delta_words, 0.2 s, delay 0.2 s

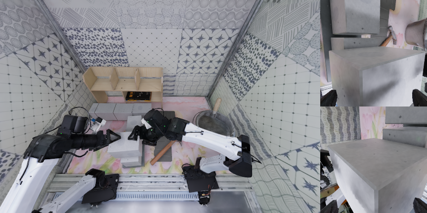R -118 532 205, -78 62 -7, 62 78 5, 87. L -241 525 201, 59 75 30, 77 -64 6, 88. Camera 804, 0 78 63, 100 0 0

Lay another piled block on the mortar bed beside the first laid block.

R left 5 up 14 tipaway 1 tipleft 3 close 23 L right 5 up 8 tipaway 1 cw 2 tipright 1 close 22
